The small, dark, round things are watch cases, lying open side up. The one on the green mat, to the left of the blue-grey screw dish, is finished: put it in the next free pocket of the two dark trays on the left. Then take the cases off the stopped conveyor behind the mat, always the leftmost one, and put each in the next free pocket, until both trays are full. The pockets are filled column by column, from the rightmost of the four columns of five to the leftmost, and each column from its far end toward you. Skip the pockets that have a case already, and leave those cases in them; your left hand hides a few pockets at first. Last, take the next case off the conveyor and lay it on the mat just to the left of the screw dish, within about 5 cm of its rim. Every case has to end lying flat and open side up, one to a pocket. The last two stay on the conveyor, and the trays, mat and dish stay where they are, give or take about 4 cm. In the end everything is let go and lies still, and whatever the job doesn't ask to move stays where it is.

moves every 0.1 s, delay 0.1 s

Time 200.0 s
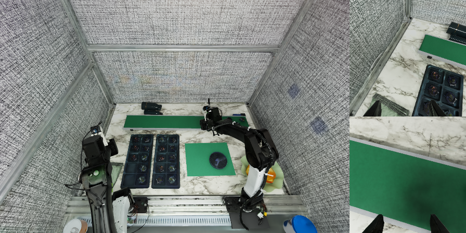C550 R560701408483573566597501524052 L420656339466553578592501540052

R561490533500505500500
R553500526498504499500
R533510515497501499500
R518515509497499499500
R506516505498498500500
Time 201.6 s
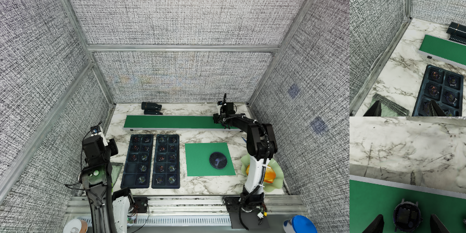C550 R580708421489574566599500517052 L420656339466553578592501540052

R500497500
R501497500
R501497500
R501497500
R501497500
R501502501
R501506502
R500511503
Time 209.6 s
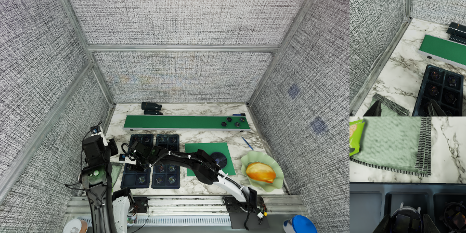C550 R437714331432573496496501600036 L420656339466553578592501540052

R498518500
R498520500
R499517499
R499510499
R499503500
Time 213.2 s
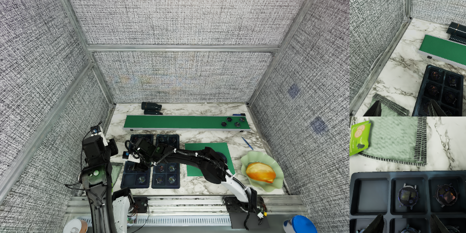C550 R448707332434575499501503600052 L420656339465553578592501540052

R576480548502525501500
R574477547503525503500
R573474545503525503500
R573475544503524503500
R575478543503524503500
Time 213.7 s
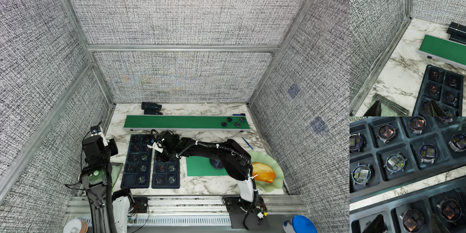C550 R479706349441579517532503595052 L420656339465553578592501540052

R578482542503524502500
R579485540502524501500
R579486539502524500500
R579487538502524500500
R581488537501523499500
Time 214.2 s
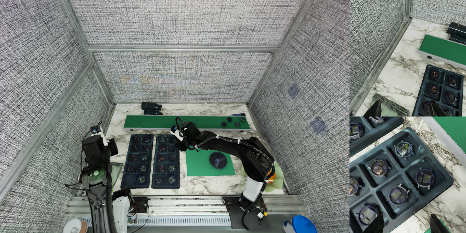C550 R513702368451579537563502578052 L420656339465553578592501540052

R581490535500523499500
R582491533500523499500
R583494529499523498500
R583496527497522498500
R582496527497522498500
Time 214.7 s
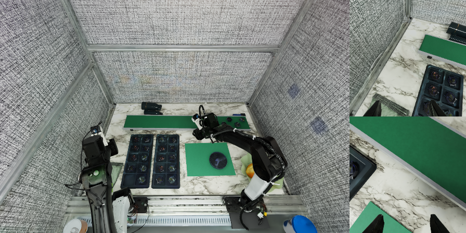C550 R544700387466579551584502553052 L420656339465553578592501540052

R581494527497522498500
R578492530498522498500
R576495532497522498500
R577501530495522498500
R568506524494519499500
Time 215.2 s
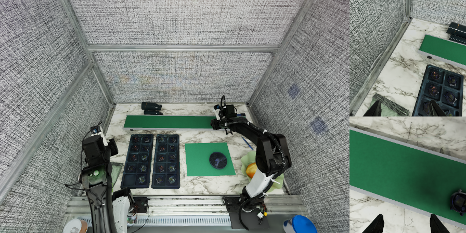C550 R573698401482579559596502528052 L420656339465553578592501540052

R559507518495517499500
R538513510495511499500
R523518504496507499500
R510522500497504499500
R504521500
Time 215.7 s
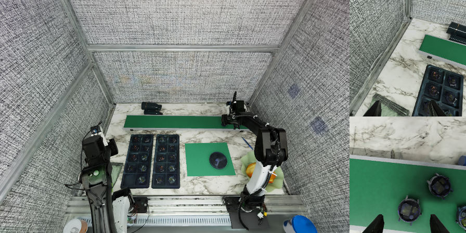C550 R592703410493582557599502510052 L420656339465553578592501540052

R503515500
R504512498
R503509495
R503507494
R503506493
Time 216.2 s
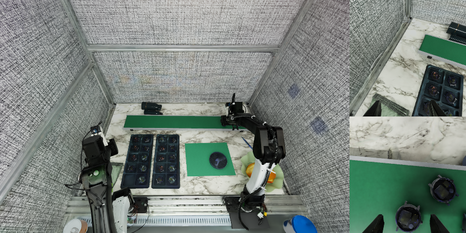C550 R592706411493581558600502509052 L420656339465553578592501540052

R503506493
R503506493
R503506493
R502505494
R501501496
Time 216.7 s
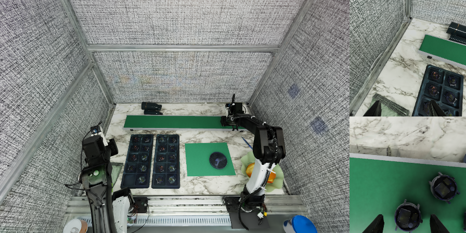C550 R593708410494582557600501509052 L420656339465553578592501540052

R501499498
R501497499
R500497500
R500496500
R500496501
R500496500
R500496500
R500496500
R500496500
R499501501
R499505502
R500511503
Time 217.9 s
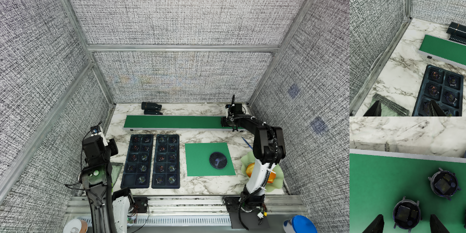C550 R593708409494582557600501508052 L420656339465553578592501540052

R500515504
R500517504
R500519504
R500519503
R500519501497500500500
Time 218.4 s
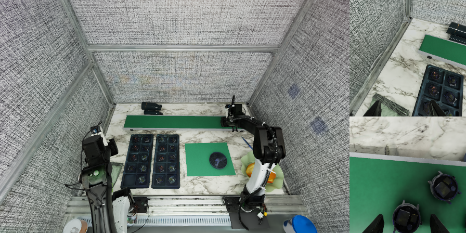C550 R593709411494580559600501508052 L420656339465553578592501540052

R500518500496500500500
R500517499496500500500
R500517499496500500500
R500517499496500500500
R500514500497500500500
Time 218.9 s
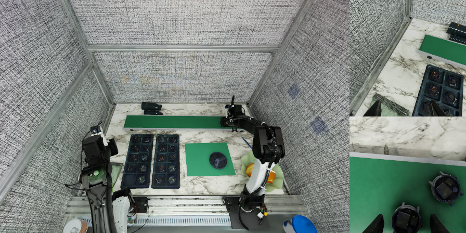C550 R593711411494581558600501508052 L420656339465553578592501540052

R500507501
hold
R500497502
R500497502
R500497502
R500498502
R500498502
R500497502
R500498502
R500498502
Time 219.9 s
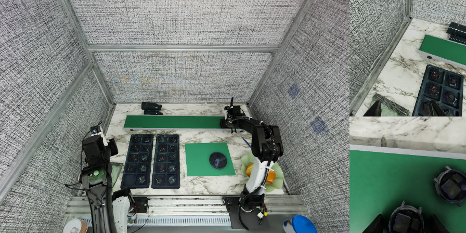C550 R593714410494583556600501508052 L420656339465553578592501540052

hold
hold
hold
hold
R500500500500500500474
R500500500500500500474
